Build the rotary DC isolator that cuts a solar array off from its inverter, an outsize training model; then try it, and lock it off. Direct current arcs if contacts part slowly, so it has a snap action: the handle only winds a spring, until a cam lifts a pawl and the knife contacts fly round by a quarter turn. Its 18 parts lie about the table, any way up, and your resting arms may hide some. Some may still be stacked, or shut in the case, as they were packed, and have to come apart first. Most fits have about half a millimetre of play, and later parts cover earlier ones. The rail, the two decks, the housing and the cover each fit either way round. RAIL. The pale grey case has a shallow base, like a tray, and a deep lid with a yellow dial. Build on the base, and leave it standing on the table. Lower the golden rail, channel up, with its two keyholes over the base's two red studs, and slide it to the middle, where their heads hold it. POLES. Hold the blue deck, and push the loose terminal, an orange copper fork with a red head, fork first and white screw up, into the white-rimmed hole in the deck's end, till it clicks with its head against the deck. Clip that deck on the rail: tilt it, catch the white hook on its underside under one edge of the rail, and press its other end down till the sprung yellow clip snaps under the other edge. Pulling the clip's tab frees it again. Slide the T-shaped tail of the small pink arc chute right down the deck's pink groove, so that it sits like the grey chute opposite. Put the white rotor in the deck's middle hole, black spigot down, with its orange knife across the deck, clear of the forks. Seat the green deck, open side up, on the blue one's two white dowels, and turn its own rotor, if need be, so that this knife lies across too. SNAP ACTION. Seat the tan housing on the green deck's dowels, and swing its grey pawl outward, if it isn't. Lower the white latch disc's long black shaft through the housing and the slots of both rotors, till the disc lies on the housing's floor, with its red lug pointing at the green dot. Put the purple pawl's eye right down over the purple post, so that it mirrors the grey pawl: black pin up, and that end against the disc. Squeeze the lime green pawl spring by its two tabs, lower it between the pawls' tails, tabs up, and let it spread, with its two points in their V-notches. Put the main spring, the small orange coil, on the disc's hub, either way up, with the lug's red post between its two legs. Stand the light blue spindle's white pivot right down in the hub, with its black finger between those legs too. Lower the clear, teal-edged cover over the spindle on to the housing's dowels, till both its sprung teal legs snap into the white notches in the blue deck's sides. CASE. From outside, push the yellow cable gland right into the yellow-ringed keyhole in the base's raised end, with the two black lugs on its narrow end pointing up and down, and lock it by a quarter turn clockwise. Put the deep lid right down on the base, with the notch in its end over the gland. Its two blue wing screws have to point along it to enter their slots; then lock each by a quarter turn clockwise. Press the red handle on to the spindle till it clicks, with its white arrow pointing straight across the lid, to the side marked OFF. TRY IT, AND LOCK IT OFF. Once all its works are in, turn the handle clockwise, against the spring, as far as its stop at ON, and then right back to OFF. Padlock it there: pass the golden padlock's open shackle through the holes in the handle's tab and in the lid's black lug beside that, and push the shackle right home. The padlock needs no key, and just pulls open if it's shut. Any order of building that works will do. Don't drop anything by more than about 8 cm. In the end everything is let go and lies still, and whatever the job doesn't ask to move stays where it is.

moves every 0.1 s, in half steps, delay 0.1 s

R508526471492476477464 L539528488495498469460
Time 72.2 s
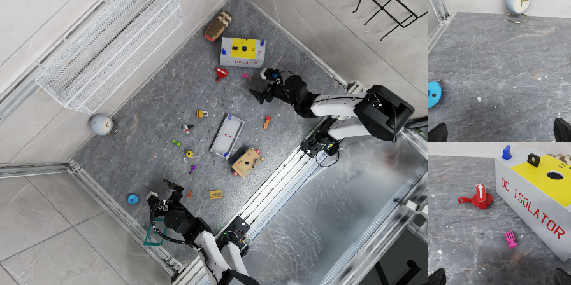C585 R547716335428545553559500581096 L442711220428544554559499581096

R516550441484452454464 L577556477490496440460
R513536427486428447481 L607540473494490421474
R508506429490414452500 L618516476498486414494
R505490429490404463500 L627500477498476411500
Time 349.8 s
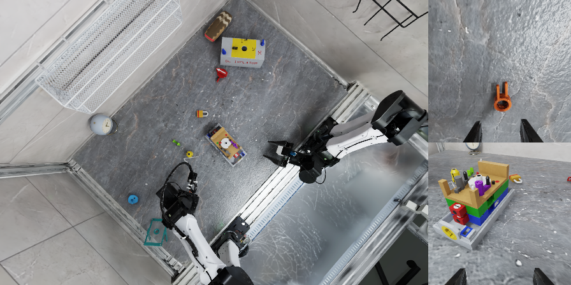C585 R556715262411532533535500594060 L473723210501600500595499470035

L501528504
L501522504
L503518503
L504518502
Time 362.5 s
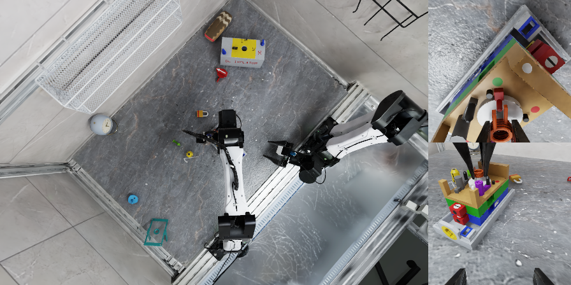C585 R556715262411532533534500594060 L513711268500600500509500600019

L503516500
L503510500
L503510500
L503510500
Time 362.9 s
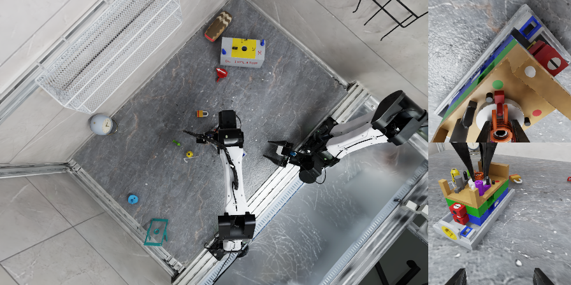C585 R556715262411532533534500594060 L513712268501600500509500600019

L503510500
L503508500
L503508500
L501508499
L500508500
L499508499
L500508500
L500508500
L500506500
L499506499
L499506499
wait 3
L500502500499500501514
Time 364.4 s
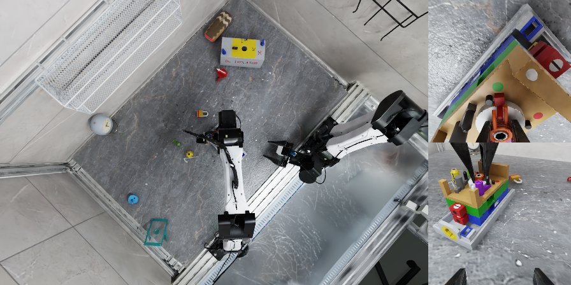C585 R556715262411532533534500594060 L513713268500600500509500600019

L500502500499500501507
hold
hold
hold
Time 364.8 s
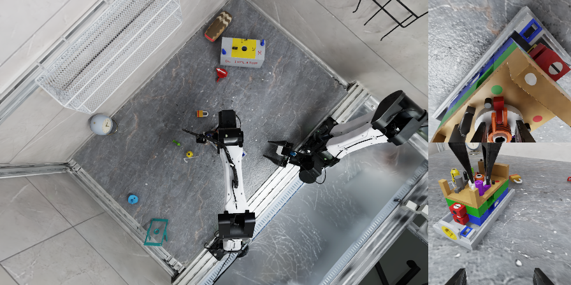C585 R556715262411532533534500594060 L513713268500600500508500600026

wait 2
L502484490496500498500
L502470482490500498500
L502446487494500500500
L500426497500500500500
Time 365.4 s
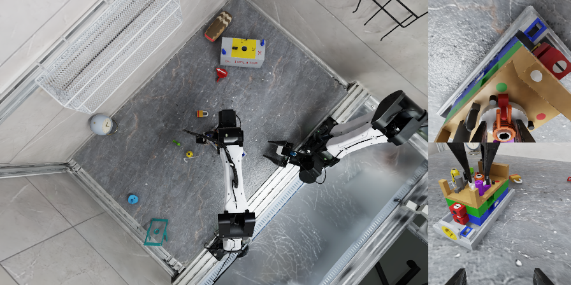C585 R556715262411532533534500594060 L513712267500600497508503600026

L494422503508500500500
L487426504511502500500
L473444498516502502500
L462446498523506503500
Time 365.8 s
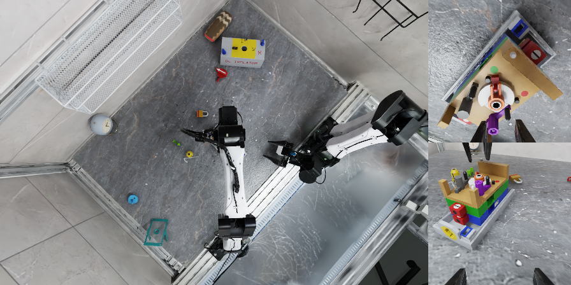C585 R556715262411532533534500594060 L513703269499600500508500600026

L429446474532506508500
L405442455542506512500
L383442437549506517500
L371442440555508523500
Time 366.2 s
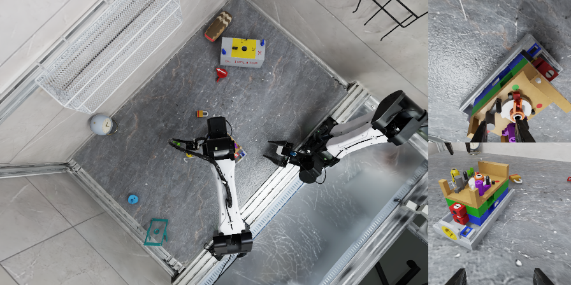C585 R556715262411532533534500594060 L503701260498600506507494600026

L367452444554512528500
L366458448554514534500
L363460451550514541500
L361458452548514548500
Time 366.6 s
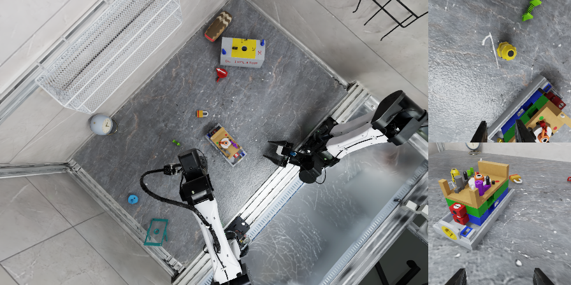C585 R556715262411532533534500594060 L482698244488596524506477597026

L360454451544512555500
L358452449538512560500
L357446451532510566500
L354440454528510573500
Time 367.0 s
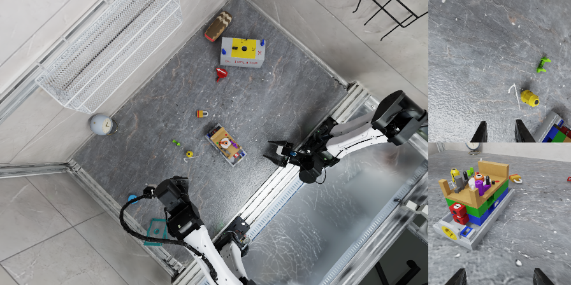C585 R556715262411532533534500594060 L461699229469589534508467594026

L349436451522508578500
L344434446515506582500
L346440442509502582500
L352448439503500582500
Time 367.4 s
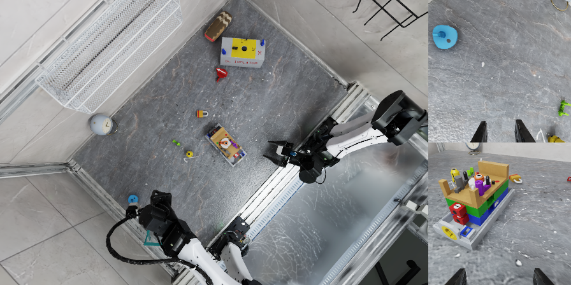C585 R556715262411532533534500594060 L441700215446577534513467594026

L373468450501500574500
L388484457498500565500
L413488478498504557500
L425482491501504554500
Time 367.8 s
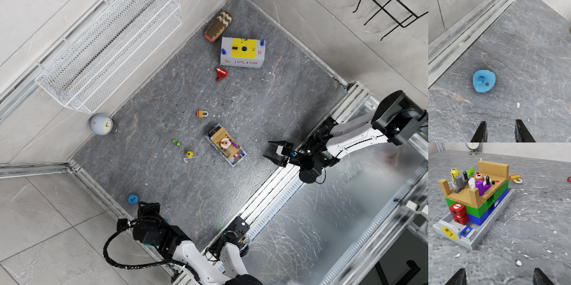C585 R556715262411532533534500594060 L426707203431566529514474595026

L443496501504506545500
L455514502505504537500
L467516501503504530500
L472504502504504527500
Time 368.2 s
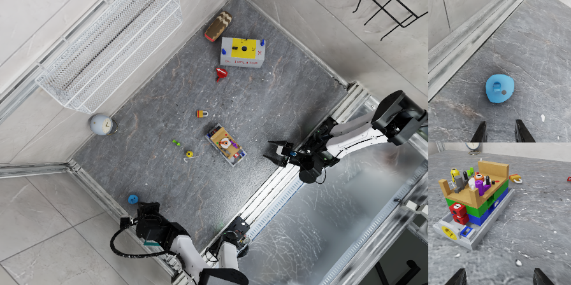C585 R556715262411532533534500594060 L422719201427563527516477596026

L467472506505504528500
L466450508506504530500
L467444509506504530500
L471446508506504527500
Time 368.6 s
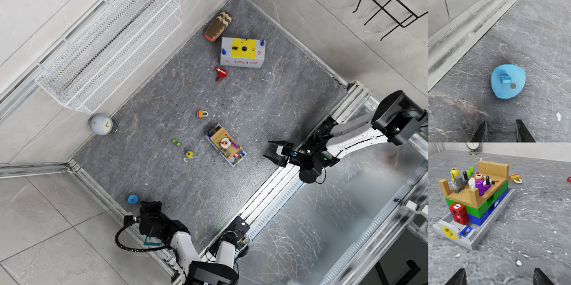C585 R556715262411532533534500594060 L422724201427563527516478596026

L473450506505504526500
L477454505505504523500
L480458505505504520500
L484464507505502517500
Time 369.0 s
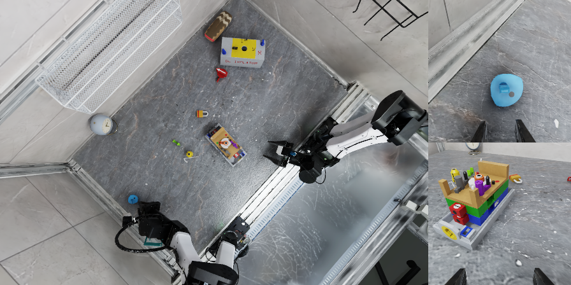C585 R556715262411532533534500594060 L420722201424559527518479596026

L488468508504502513500
L493474507504502510500
L497482506503502506500
L498488504
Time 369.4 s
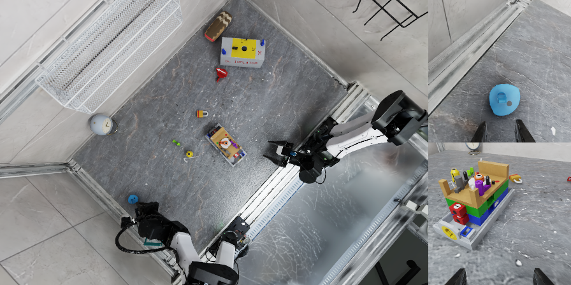C585 R556715262411532533534500594060 L419719201421555528520479596026

L500496503
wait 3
L491508505
L483514511500498497500
L477520514
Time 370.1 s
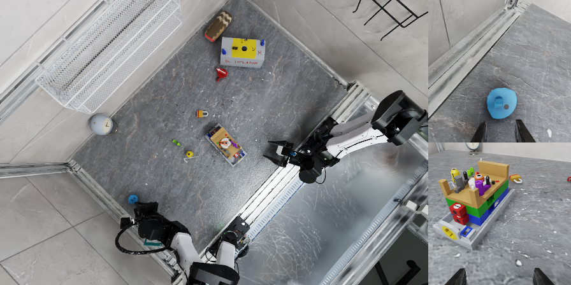C585 R556715262411532533534500594060 L418718201421553529520478595026

L469526513
L470522512500496497500
L474516511
L476510509
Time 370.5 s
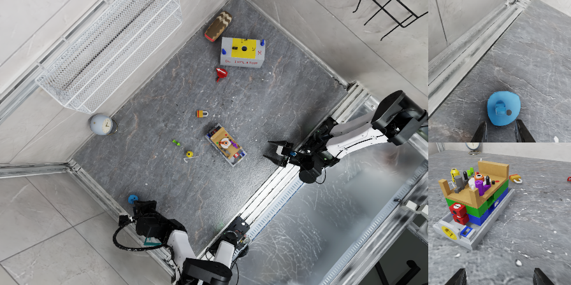C585 R556715262411532533534500594060 L416721202422555529520478596026

L477512508
L479516506
L479516506
L479516506
